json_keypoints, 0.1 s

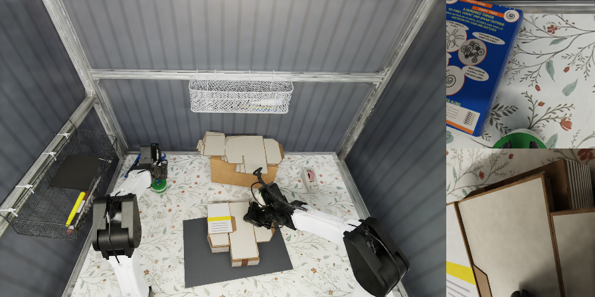R 329 -11 78, 25 58 -78, -11 -78 -61, 0. L 517 380 114, 63 14 -76, 12 -99 -9, 11. Camera -84 62 902, 69 3 -72, 4 -100 0
{"right": {"points": [298.8, -79.6, 171.4, 330.2, -2.7, 84.3, 328.0, -18.3, 72.0]}, "left": {"points": [441.5, 363.3, 205.1, 519.3, 364.8, 112.5, 515.7, 395.6, 115.2]}}

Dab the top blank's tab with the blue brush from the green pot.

{"right": {"points": [297.7, -81.0, 166.9, 326.9, -5.8, 77.5, 324.5, -21.7, 65.6]}, "left": {"points": [427.6, 361.7, 250.7, 514.1, 369.8, 167.4, 511.6, 389.6, 169.1]}}
